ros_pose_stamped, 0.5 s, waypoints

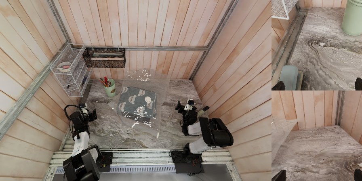R 360 -359 125, 97 -23 -11, -23 -97 -2, 92. L 297 403 121, 89 11 -44, 12 -99 0, 92. Camera -121 55 881, 63 -2 -78, -1 -100 1
right_pose: {position: {x: 0.3604, y: -0.3586, z: 0.1254}, orientation: {x: 0.738, y: -0.095, z: 0.664, w: 0.070}}
right_gripper: {position: 0.0918}
left_pose: {position: {x: 0.2968, y: 0.4035, z: 0.1212}, orientation: {x: -0.846, y: -0.053, z: -0.530, w: 0.031}}
left_gripper: {position: 0.0918}

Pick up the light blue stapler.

left_pose: {position: {x: 0.2355, y: 0.4448, z: 0.1069}, orientation: {x: -0.912, y: -0.013, z: -0.410, w: 0.002}}
left_gripper: {position: 0.0721}
